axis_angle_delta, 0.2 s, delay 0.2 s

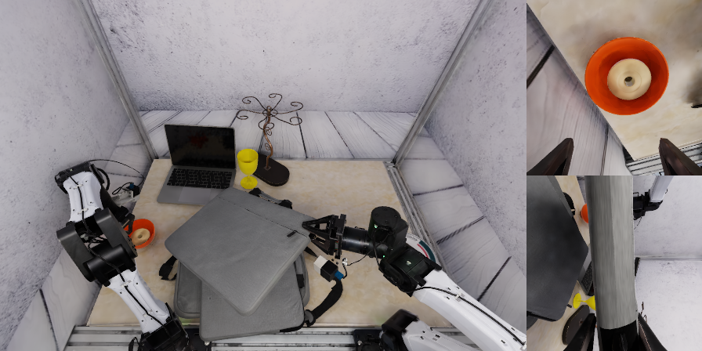R 208 -56 288, 35 92 -19, 16 14 98, 32. L 304 527 139, -1 0 -100, -43 -90 0, 75. Camera -128 63 876, 66 0 -75, 0 -100 1

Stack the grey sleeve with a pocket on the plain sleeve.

right position: 0.0 -0.1 -0.1; rotation: 0.21 -0.96 -0.16 0.5; gripper: 0.0
left position: 0.0 0.0 0.0; rotation: -0.90 0.43 0.07 0.1; gripper: 7.6
